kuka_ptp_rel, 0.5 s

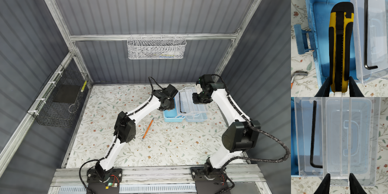R joints 2 98 92 -62 2 4, 394 -290 190, 37 -1 -93, -3 -100 0, 28. L joints -47 134 130 -56 -1 -43, 393 -109 135, 34 -35 -87, -13 -94 32, 27. Camera -122 54 884, 63 0 -77, -2 -100 -2

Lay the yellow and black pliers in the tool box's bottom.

R: GRIP(28.9)
L: PTP_REL {A1 -0.52, A2 3.42, A3 4.81, A4 -1.26, A5 -0.05, A6 -1.36}
L: GRIP(0.0)
